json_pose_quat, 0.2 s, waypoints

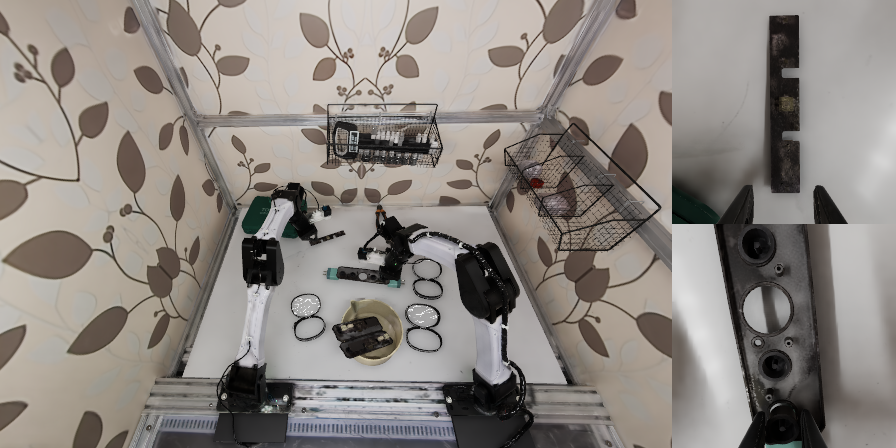R 361 -74 48, 7 25 -97, 96 -29 -1, 20. L 539 182 55, 15 -33 -93, -91 -41 0, 37. Camera -145 48 887, 66 4 -75, 1 -100 -4
{"right": {"position": [0.361, -0.074, 0.048], "rotation": [0.079, -0.797, -0.589, -0.103], "gripper": 0.020}, "left": {"position": [0.539, 0.182, 0.055], "rotation": [0.099, 0.825, -0.534, 0.156], "gripper": 0.037}}

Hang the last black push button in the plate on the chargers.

{"right": {"position": [0.359, -0.076, 0.046], "rotation": [0.078, -0.801, -0.586, -0.098], "gripper": 0.016}, "left": {"gripper": 0.038}}
